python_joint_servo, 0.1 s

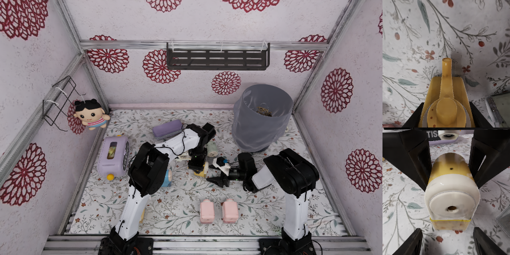R joints 24 118 35 51 -48 -22, 309 -31 22, 22 91 -35, 97 -24 -3, 65. L joints -39 127 104 -66 5 -115, 328 26 50, -4 -8 -100, 97 -25 -1, 48. Camera -131 59 879, 65 0 -76, 0 -100 0
right.servo_j([0.412, 2.060, 0.617, 0.888, -0.844, -0.385])
right.gripper.move(0.065)
left.servo_j([-0.673, 2.220, 1.813, -1.155, 0.096, -1.999])
left.gripper.move(0.048)

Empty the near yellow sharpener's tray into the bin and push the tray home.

right.servo_j([0.413, 2.049, 0.617, 0.884, -0.833, -0.391])
right.gripper.move(0.066)
left.servo_j([-0.673, 2.238, 1.804, -1.131, 0.090, -2.004])
left.gripper.move(0.037)
